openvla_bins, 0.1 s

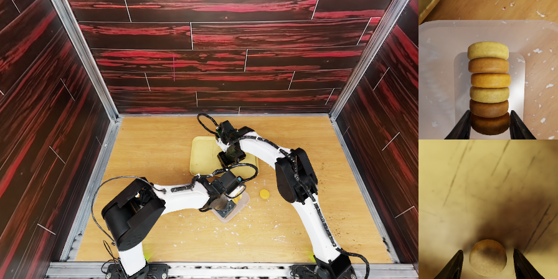R 86 103 1020, -10 46 88, 87 -39 30, 57. L 62 252 885, 28 38 88, 67 58 -47, 41. Camera 885, -1 -62 -78

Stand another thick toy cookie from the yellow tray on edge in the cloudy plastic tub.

128 128 128 128 128 128 167 128 128 128 128 128 128 98
